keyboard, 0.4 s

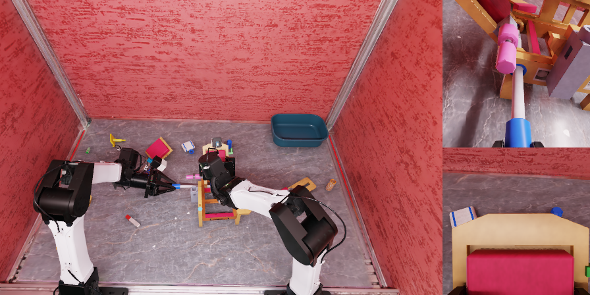R -1 742 547, -6 46 89, 100 -1 8, 70. L -160 811 475, 96 29 -1, 6 -25 -97, 18. Camera 872, 2 78 63, 100 -2 0

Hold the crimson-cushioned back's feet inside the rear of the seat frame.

R> d2 f1 w1 x11 L> x4
